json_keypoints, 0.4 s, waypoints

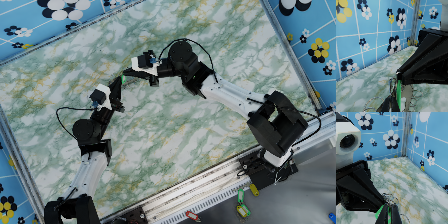R 466 25 181, 32 94 -10, 95 -32 3, 3. L 462 63 155, 64 -77 -2, -77 -64 2, 2. Camera 281 -23 815, 4 -2 -100, -42 -91 0
{"right": {"points": [427.6, -88.2, 192.8, 454.6, 28.7, 180.5, 476.5, 21.4, 181.1]}, "left": {"points": [385.2, 155.0, 158.4, 453.8, 55.9, 155.6, 470.5, 69.9, 155.3]}}

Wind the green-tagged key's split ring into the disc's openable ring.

{"right": {"points": [419.6, -87.6, 172.5, 460.2, 25.8, 175.6, 477.8, 17.8, 170.3]}, "left": {"points": [386.3, 156.9, 158.3, 455.3, 58.3, 155.4, 470.7, 71.1, 155.1]}}
